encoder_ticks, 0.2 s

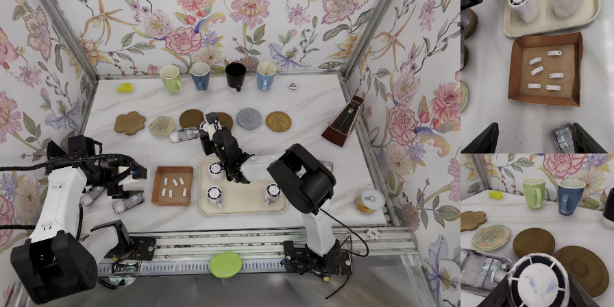R joints 48 117 60 40 15 6, 401 72 107, 81 50 -29, 52 -85 -2, 53. L joints 19 59 41 -65 37 105, 188 264 120, 31 -54 -78, -95 -12 -30, 69. Camera -137 -41 878, 50 3 -87, 7 -100 0
2594,3377,2730,2500,2219,2119,53,2266,2716,2519,1310,2474,3245,69

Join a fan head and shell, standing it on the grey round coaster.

2503,3338,2759,2387,2028,2032,12,2307,2738,2495,1304,2485,3239,70
